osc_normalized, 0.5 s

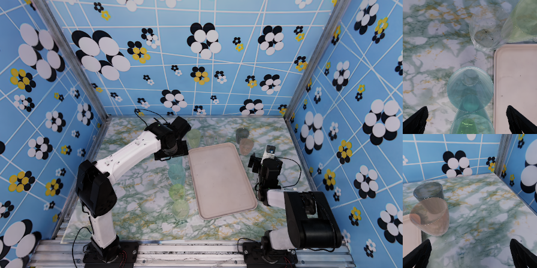R 375 -340 109, 91 -23 -34, -24 -97 0, 91. L 360 88 169, 36 8 -93, 21 -98 0, 91. Camera -112 -50 876, 63 1 -77, 0 -100 -1

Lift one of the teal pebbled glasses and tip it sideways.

[-0.050, 0.147, 0.207, 0.264, 0.061, 0.122, -1.00, 0.073, -0.007, -0.268, 0.000, -0.002, 0.000, -1.00]
